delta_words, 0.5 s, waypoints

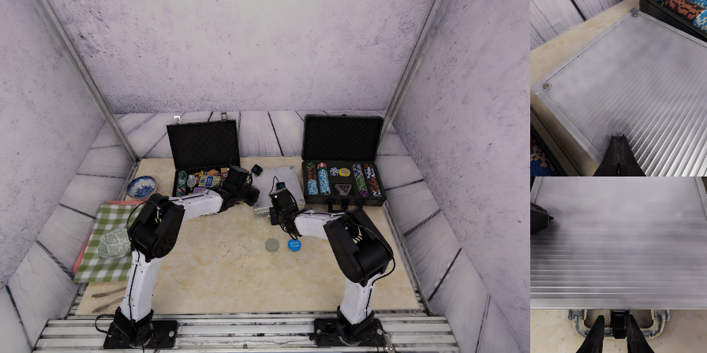R 58 825 537, -12 74 67, 99 1 16, 18. L -36 806 622, 48 64 60, 77 2 -63, 0. Camera 884, 0 76 65, 100 0 0

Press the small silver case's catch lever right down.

R right 3 down 13 away 2 tipnear 1 tipright 1 close 1 L left 7 down 27 near 13 tipnear 5 tipleft 3
